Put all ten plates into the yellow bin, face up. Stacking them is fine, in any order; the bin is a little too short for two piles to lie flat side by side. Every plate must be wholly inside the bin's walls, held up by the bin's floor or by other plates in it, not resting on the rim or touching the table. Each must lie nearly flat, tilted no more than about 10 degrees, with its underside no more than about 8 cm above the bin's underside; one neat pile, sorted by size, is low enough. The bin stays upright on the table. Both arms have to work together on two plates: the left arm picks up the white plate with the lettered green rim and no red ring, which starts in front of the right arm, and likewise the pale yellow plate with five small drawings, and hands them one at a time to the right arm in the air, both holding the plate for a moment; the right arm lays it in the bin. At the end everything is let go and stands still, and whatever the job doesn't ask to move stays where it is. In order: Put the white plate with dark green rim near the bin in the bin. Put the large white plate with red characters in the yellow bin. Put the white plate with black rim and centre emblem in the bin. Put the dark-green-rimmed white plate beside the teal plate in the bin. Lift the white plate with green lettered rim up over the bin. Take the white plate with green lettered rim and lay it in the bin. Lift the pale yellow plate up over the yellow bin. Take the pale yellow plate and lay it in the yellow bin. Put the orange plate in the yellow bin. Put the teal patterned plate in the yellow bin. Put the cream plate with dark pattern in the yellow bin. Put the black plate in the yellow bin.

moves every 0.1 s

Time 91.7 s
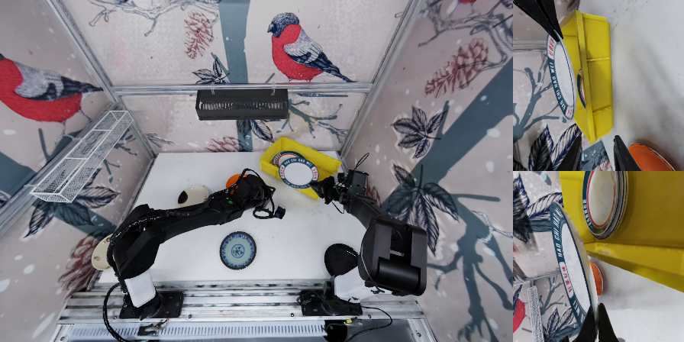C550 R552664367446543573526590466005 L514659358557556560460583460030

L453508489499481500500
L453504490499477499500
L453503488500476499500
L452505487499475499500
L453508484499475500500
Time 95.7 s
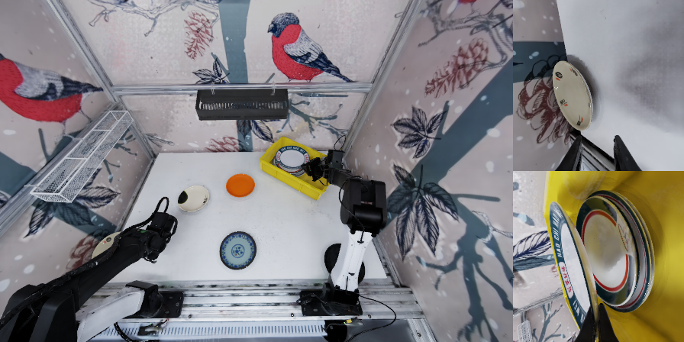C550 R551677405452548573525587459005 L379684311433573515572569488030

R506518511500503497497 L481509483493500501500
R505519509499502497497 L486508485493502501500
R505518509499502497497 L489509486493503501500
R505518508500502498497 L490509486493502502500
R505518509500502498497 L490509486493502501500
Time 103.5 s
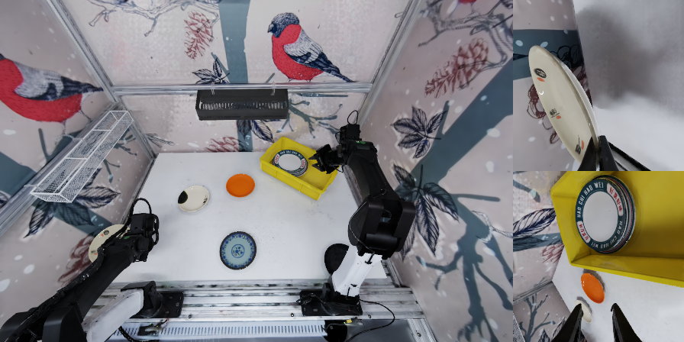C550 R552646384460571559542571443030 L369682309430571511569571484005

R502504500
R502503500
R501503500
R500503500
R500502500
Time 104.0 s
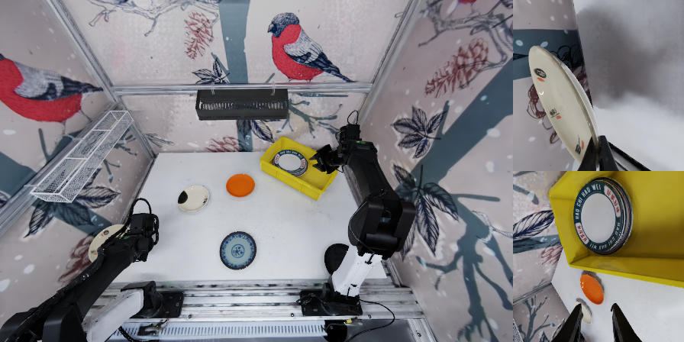C550 R553646384461571559541570442030 L369682309430570511569571484005

R500502500
R500502500
hold
R499502500
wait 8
L514499506500502500496
L528497512500504499496
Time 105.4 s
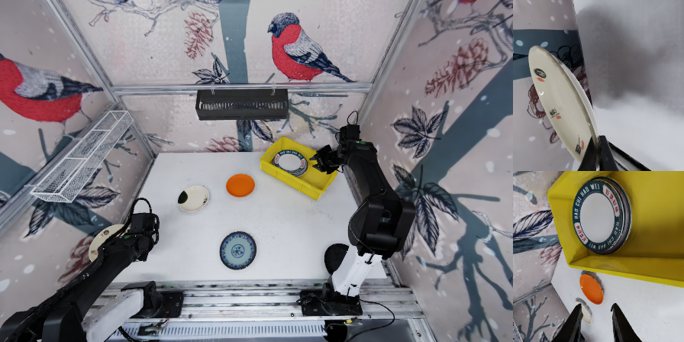C550 R553647383462572558541570442030 L369682309430571511569571484005

L531497513499503499496
L533496511500504499496
L532496507499505501496
L535496507499508501496
L537495509498511502496
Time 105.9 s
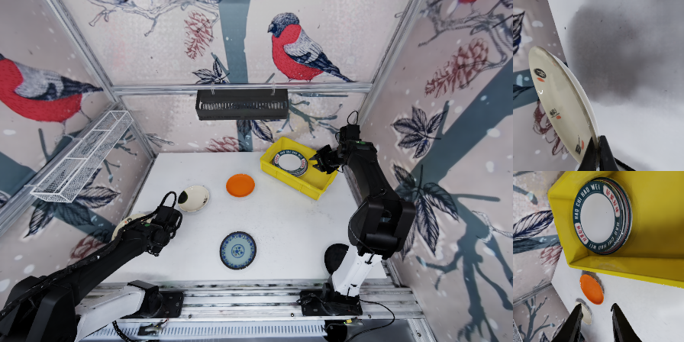C550 R553647384462571559541570442030 L387680319435573522568568473005

L536494510499512502496
L536494510499513503496
L535495511499513503496
L535495511498514504496
L535495512498514504496
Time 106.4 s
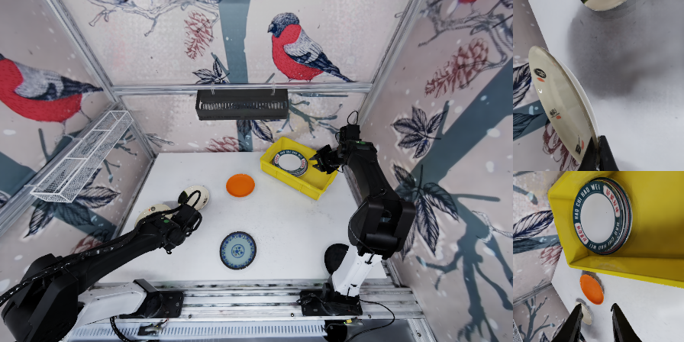C550 R553647384462571559541570442030 L404677327442573536561568460005

L535494513499515504496
L536494514499515504496
L536494514499516505496
L537494515499517505496
L538494517499518505496
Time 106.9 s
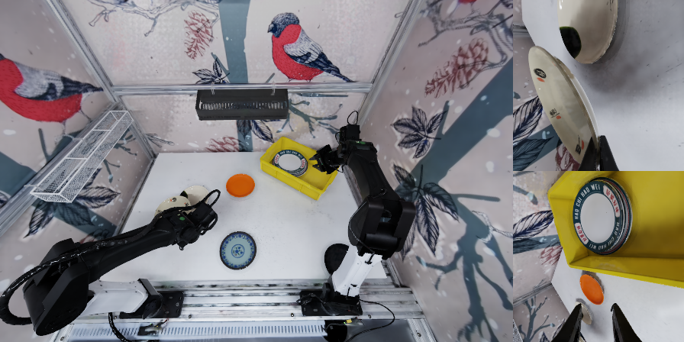C550 R553647384462571559541570442030 L420675333450573547551568447005

L539494518500518504496
L541494519500519504496
L542495519500519504496
L543495519500519503496
L544496519500519503496
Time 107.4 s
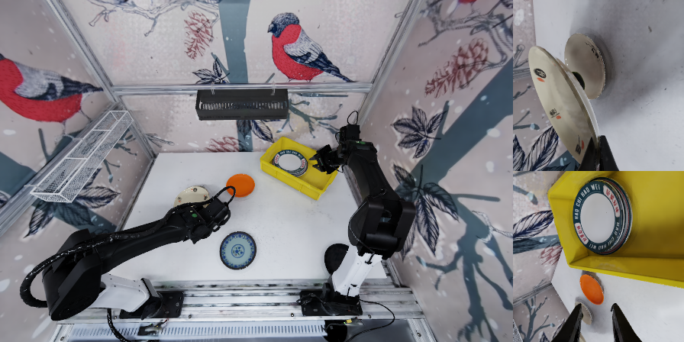C550 R553647384462571559541570442030 L436671342460572557536570438005

L545496518499520502496
L547497518499520502496
L548498518499521501496
L550498518499521501496
L551498518499521500496
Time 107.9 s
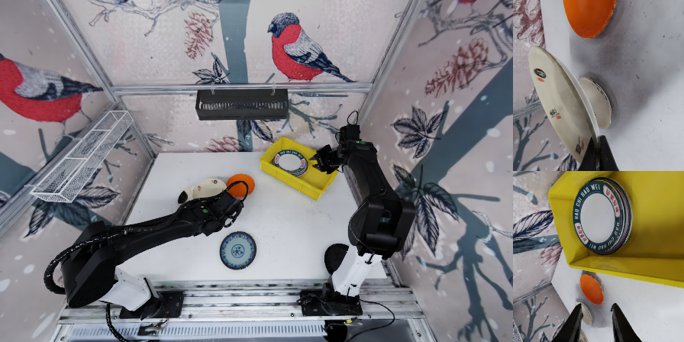C550 R553647384462571559541570442030 L452669350472571565520570432005

R494502497500496501500 L552497518499521500496
R487503495501493501500 L553497518499522500496
R481505493501490501500 L553497517499522500496
R475504490503484502500 L554498517500522500496
R469502489505479502500 L555498516500522499496
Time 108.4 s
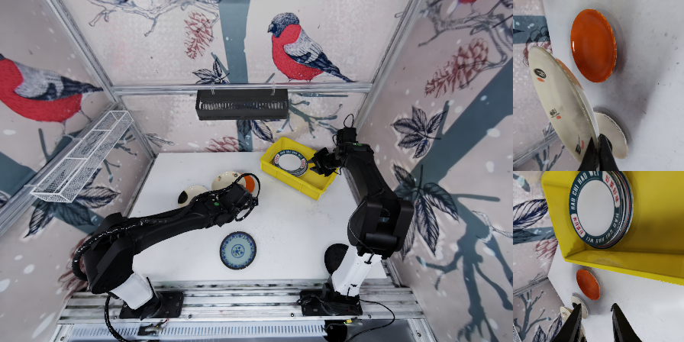C550 R549650381456572555545570444030 L469666358486571569503570429005

R466501487505476503500 L555497516500523499496
R464501486505474503500 L556496516500523499496
R463504485504474504500 L557495516500521498496
R465507484503475504500 L555496515500519498496
R474508488501480504500 L543499509500515498496
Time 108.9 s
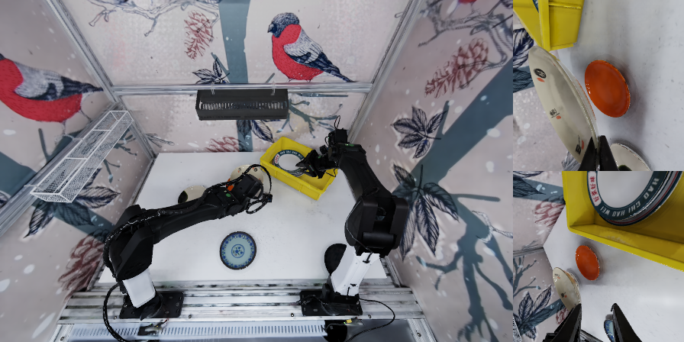C550 R539650377441567545556574463030 L485664366501571571487570430005

R477508488500482503500 L538501505499512498496
R480507490500484503500 L534502504499509498496
R480504491501485503500 L534501504499508498496
R481500493502487504500 L529503501499507499496
R484499494501490503500 L524506498498506499496
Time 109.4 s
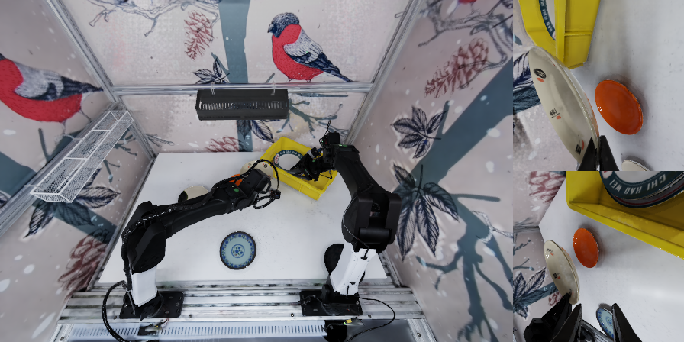C550 R534653374434566536560575472030 L494662370506570571483571432005

R486499495501492503500 L521507498498504499496
R487499496500494502500 L521507498498504499496
R487500496500495502500 L521506498498504499496
R488501496499496502500 L520506497498504499496
R488501496499496503500 L520506497498503499496
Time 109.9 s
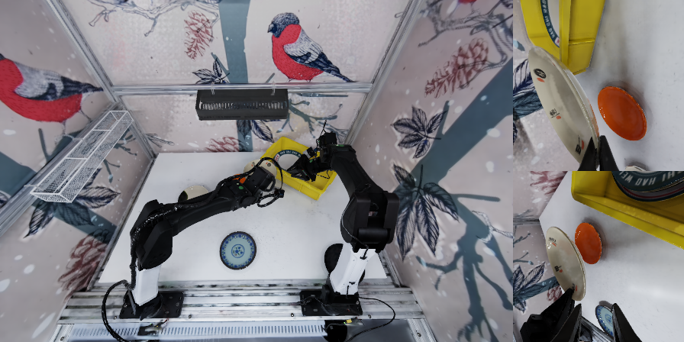C550 R531653373432565533560576475030 L498661371507570571483571432005

R491502496499497503500 L517507496498503499496
R493502497499497502500 L514508495498503499496
R494501497499498502500 L511508494498503499496
R494500497499498502500 L511508494498503499496
R495500497499498502500 L511507494498503499496
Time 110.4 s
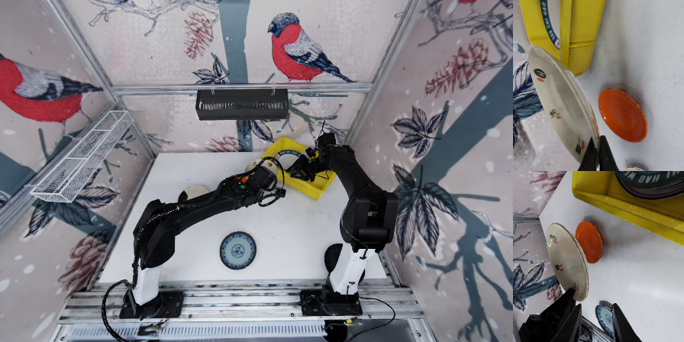C550 R530653373431565533560576476030 L499661371507570571482570431005

R495500497499498502500 L511507495498503499496
R495500497 L511506495499502498496
R496501498 L508504497
R498501498 L504501499
R500502499
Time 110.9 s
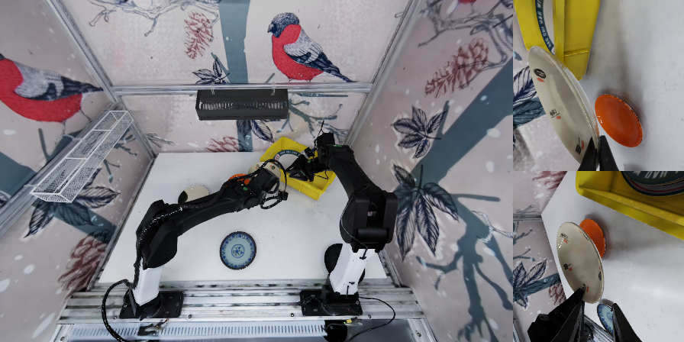C550 R528653372430564532559577477030 L502663370509572569480569431005

R501502499 L501499502
R501502499
R501502500
R501502500
hold
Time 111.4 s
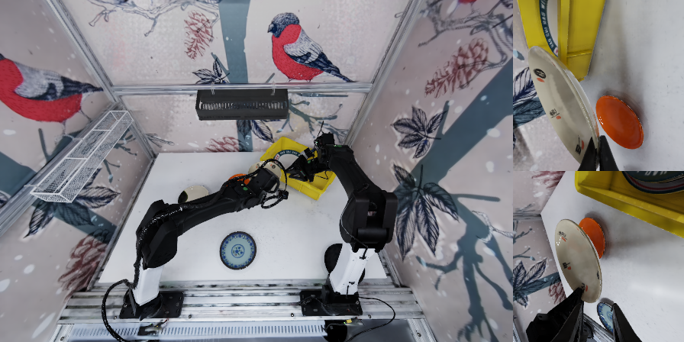C550 R528653372430564531559577476030 L502663370509571570482570431005

L498501500
L498502500
L498502500
L498502500
L498502499
L498502499
L498502499
L498501500
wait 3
R494508502
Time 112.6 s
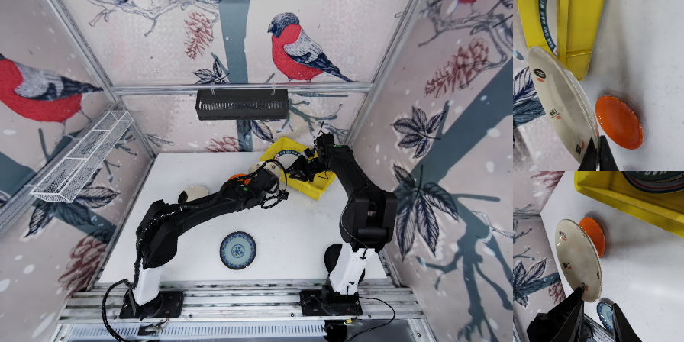C550 R528653372430564531559577476030 L502663370509571570482570431005

R487515504501500499500
R483520506
R482518508503501498500
R489511510503502498500
R493507512504503498500
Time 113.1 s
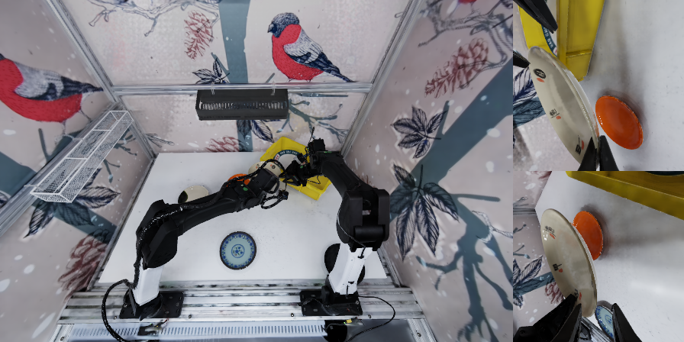C550 R522660371429564529560577477030 L502663370509571570482570431005

R494506513503503498500
R493508510502502498500
R494508508
R495507507
R496506508502503499500
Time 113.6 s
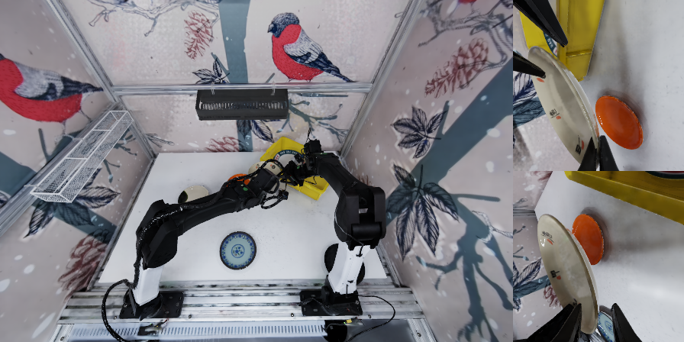C550 R520663373429564529560577478030 L502663370509571570482570431005

R496505508502503499500
R497504507502502499500
R499501506
R501499505501502498489
R503498504501502498489
